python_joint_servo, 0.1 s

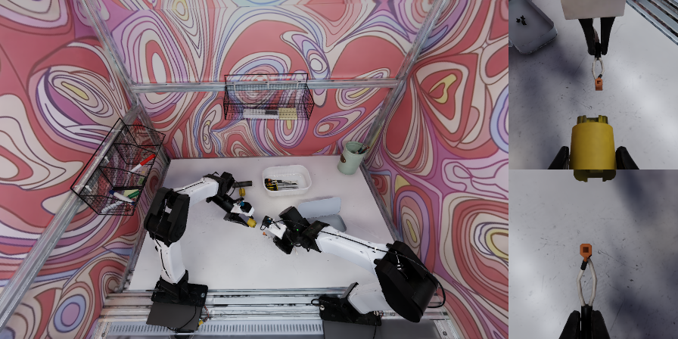R joints 46 82 43 -22 -10 -18, 210 -46 74, 22 47 -86, 91 -41 1, 7. L joints -18 109 73 -58 53 100, 268 74 104, -28 -74 -60, -91 41 -7, 31. Camera -134 -10 897, 65 8 -75, 9 -100 -3
right.servo_j([0.803, 1.435, 0.759, -0.384, -0.177, -0.318])
right.gripper.move(0.007)
left.servo_j([-0.319, 1.905, 1.272, -1.008, 0.927, 1.740])
left.gripper.move(0.031)

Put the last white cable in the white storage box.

right.servo_j([0.803, 1.435, 0.759, -0.383, -0.177, -0.318])
right.gripper.move(0.000)
left.servo_j([-0.316, 1.893, 1.268, -0.982, 0.875, 1.678])
left.gripper.move(0.000)
